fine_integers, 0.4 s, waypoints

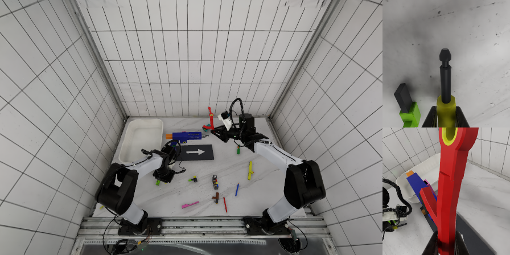R 408 -62 244, 42 83 -36, 80 -53 -27, 15. L 220 202 34, -4 -1 -100, -36 -93 2, 15. Camera -120 61 893, 65 0 -76, 0 -100 0
40758,-6219,24360,-19500,-8276,-11161,1499,22038,20160,3375,30701,-5798,-519,1513

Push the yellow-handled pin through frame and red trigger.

40757,-6219,24360,-19500,-8276,-11161,0,22118,20092,4501,30681,-5791,-440,0
